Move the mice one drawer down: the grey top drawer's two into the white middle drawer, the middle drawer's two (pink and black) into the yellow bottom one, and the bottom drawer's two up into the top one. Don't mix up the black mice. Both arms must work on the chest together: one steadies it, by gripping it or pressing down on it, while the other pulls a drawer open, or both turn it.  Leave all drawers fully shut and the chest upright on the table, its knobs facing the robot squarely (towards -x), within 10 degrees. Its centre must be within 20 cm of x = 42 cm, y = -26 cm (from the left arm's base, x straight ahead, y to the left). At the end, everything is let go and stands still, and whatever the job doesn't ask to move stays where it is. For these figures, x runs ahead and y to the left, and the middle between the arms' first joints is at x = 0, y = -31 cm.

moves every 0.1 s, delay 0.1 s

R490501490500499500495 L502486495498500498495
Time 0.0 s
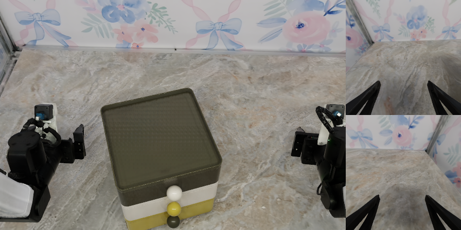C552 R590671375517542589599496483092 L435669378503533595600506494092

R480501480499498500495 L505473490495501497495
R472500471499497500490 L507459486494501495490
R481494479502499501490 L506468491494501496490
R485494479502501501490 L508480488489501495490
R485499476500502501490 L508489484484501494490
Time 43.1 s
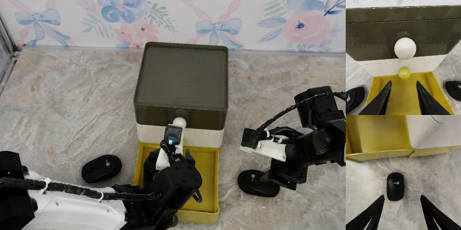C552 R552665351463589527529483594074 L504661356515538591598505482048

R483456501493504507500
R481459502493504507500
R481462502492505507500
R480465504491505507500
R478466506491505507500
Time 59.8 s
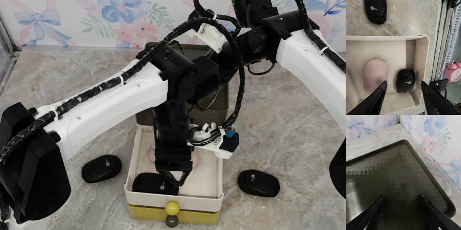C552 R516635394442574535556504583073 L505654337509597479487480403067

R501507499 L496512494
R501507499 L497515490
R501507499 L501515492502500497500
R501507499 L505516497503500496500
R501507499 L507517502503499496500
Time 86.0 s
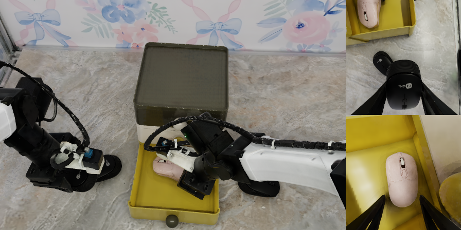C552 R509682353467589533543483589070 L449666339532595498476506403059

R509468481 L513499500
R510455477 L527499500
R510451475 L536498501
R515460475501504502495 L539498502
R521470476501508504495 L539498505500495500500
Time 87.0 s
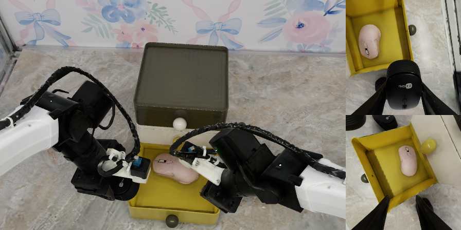C552 R521666337463585537553487584053 L473665334532595494470504405059

R528487490506516513500 L540499514503494501500
R528489491506516512500 L538499514503494501500
R529489492506516513500 L540505513503494501500
R532490493506517514500 L539510514503494501500
R530492494506516512500 L535512515504494501500
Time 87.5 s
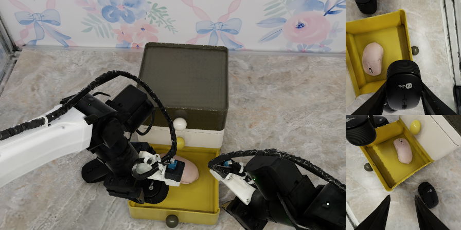C552 R532665329459579546566491574050 L488666333531595493471502404059

R530492492505516512500 L523507515504495500500
R529494492504515511500 L512501517505495499500
R531498491503515509500 L507497517505496499500
R523499494502512506500 L506497516505497499500
R520500495501511504500 L505498515505497500500
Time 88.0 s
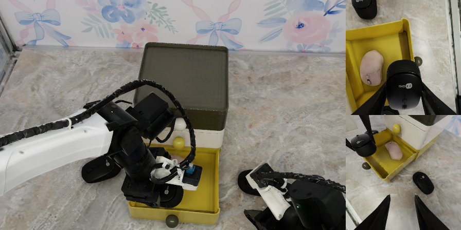C552 R543662324455568558578498562050 L495669332530595493473502404059

R519502496501510503500 L505498515504498500500
R519501495501510504500 L504499512503498500500
R518500496502509504500 L502500508
R516500498501508503500 L500501503
R515501498501508502500
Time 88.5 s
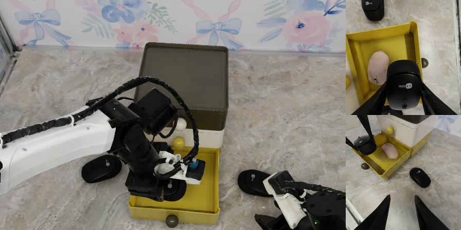C552 R548663321456565562583502556050 L496669335530595497475505403059

R514500498501507502500
R513499498502507503500
R512499499502506502500
R509499500501505501500
R507499501501505501500
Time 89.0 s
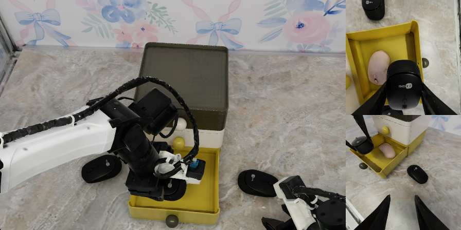C552 R551663320457563565585504552050 L496669336530595498475505403059

R506498502501504501500
R505497502502504501500
R504496502502503501500
R503496502502502501500
R503498502
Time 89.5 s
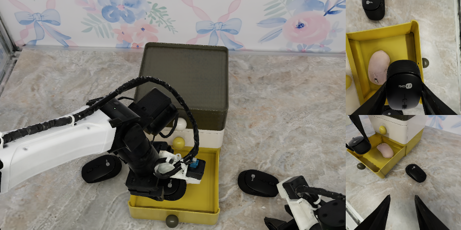C552 R552663320459563566587504550050 L496669336530595498475505403059

R501499501
hold
hold
hold
R486503504499500499500 L500504504
R472507508499499498500 L501508508
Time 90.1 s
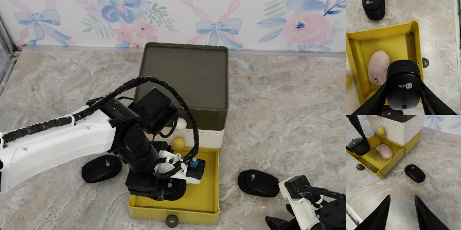C552 R553663320460562567587504549050 L496669336530595498475505403059

R465508511498499498500 L502510510
R462505509503502501500 L502514507
R459499505507504506500 L502516504
R459496501509504508500 L500517501502502498500
R464499497510506510500 L497523498
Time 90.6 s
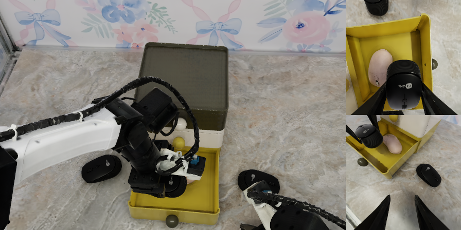C552 R539671319460569561583499556050 L497673339530595498477505403059

R467502493512507511500 L496526496
R470503491512507512500 L497525497
R468504492512508512500 L498522498
R466504494512509514500 L498519498
R466503495512508514500 L498516498
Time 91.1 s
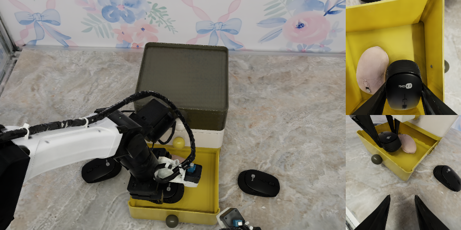C552 R527679313460562567583493556050 L495680339530595498478505403059

R463502502511507514500 L498513497
R458499510511508515500 L498511496
R464494511509506513500 L498509495
R471486507506504513500 L498508494499502500514
R483484504504503511500 L497508494499502500511
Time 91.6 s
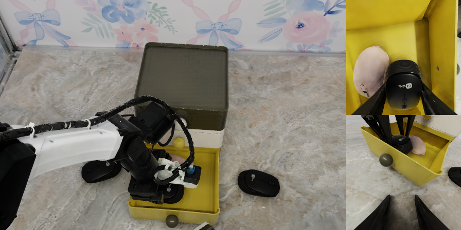C552 R517685312461553575585491551050 L495683340531595499478507403061

R490488503503502507500 L497507493499502501506
R493492503502502504500 L497508493
R494494502502501502500 L497507493
R496496502 L497506493
R498498501 L499504496
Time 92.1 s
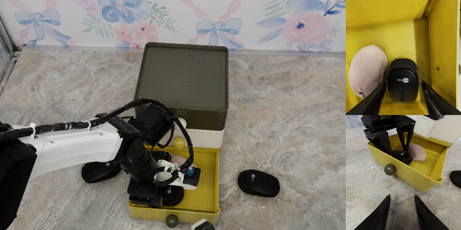C552 R514682313458548577587496550050 L495684339531595499477506403070

L500502497
L497487500
L493474502
L490460504
L489447508501499498500
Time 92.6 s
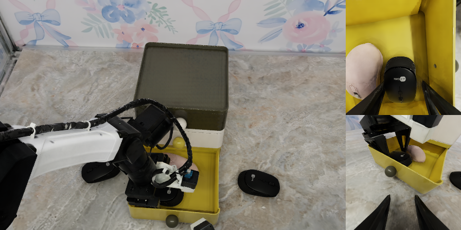C552 R514682314458547578587496549050 L493683338529596497476504403070

L489442507501499497500
L491442503500496496500
L493444499499494495500
L495446498499492495500
L497444498499489494500
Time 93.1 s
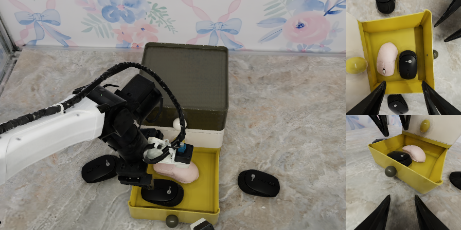C552 R514682314458547578587496549050 L491665343532595500479507403070

L498442499499488493500
L498443499499487493500
L498443502498486492500
L499444505498485492500
L499445507498485491500
